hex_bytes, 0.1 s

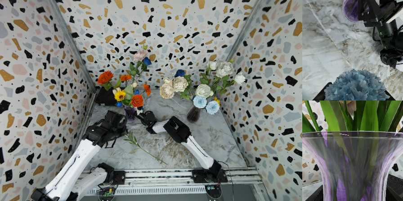R -152 733 559, -79 -33 52, 55 0 83, 75. L -162 670 333, 15 85 50, 91 -32 27, 53. Camera 881, 1 76 64, 100 -1 0

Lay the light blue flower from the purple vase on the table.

80080080080080080041D7E07A889680975C74C7CC
